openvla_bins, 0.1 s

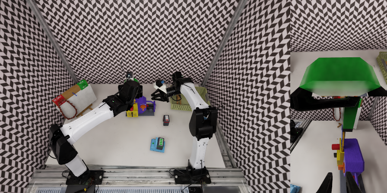R 52 3 819, -91 28 31, -2 -77 63, 24. L -79 -61 766, 1 -49 87, 100 2 0, 80. Camera 878, 0 -63 -78

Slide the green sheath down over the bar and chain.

128 128 128 128 128 128 65 128 128 129 128 128 129 187
